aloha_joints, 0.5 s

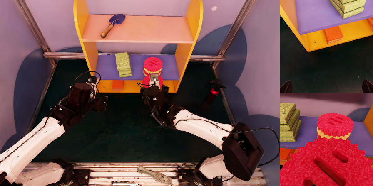R joints 45 85 53 6 39 12, 373 -88 219, 94 3 -35, 6 -99 9, 84. L joints -26 64 49 -22 -11 -5, 322 182 208, 77 -17 -61, -25 -97 -5, 96. Camera -104 -4 857, 57 -2 -82, 0 -100 3
[-0.455, 1.122, 0.847, -0.386, -0.196, -0.089, 0.98, 0.793, 1.490, 0.927, 0.097, 0.684, 0.214, 0.86]

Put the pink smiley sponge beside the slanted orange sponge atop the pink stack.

[-0.398, 0.932, 0.696, -0.497, -0.049, -0.027, 0.98, 0.770, 1.473, 1.006, 0.139, 0.725, 0.225, 0.72]
